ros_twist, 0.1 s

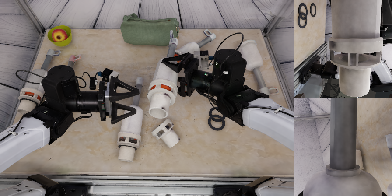R 356 -55 212, 52 81 -29, -21 -21 -96, 71. L 238 50 228, 7 -99 -14, 15 -13 98, 85. Camera 5 1 695, 47 2 -88, 1 -100 -1

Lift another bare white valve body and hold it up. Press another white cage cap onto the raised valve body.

right_twist: {linear: {x: 0.002, y: 0.000, z: 0.007}, angular: {x: 0.05, y: 0.01, z: 0.02}}
right_gripper: {position: 0.054}
left_twist: {linear: {x: 0.000, y: 0.000, z: 0.000}, angular: {x: 0.00, y: 0.00, z: 0.00}}
left_gripper: {position: 0.085}
